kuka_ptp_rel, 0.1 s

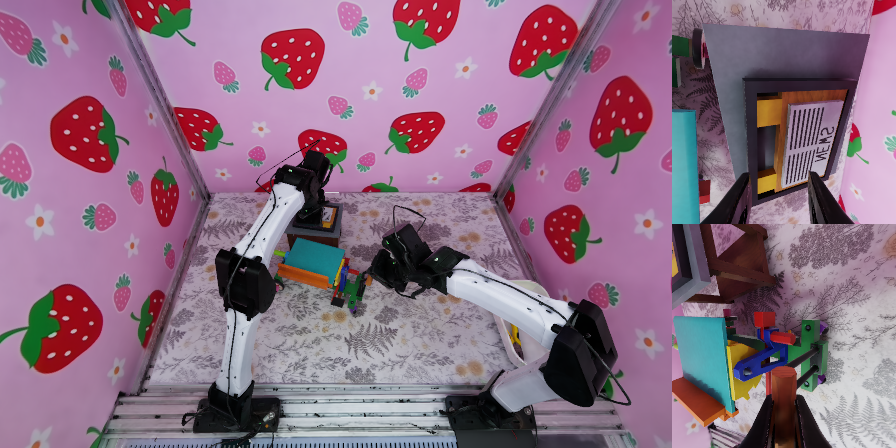R joints 41 86 67 -35 -3 65, 302 -36 169, 43 44 -79, -27 -77 -58, 15. L joints -23 127 134 -75 -6 -104, 474 127 198, 37 -4 -93, 92 -12 37, 40. Camera -122 61 885, 64 0 -77, -1 -100 -1

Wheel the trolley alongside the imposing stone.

R: PTP_REL {A1 -1.19, A2 1.61, A3 1.60, A4 -0.21, A5 -1.64, A6 -2.18}
R: GRIP(0.0)
L: PTP_REL {A1 -0.03, A2 -0.31, A3 -0.57, A4 0.39, A5 -0.01, A6 -0.02}
L: GRIP(34.6)
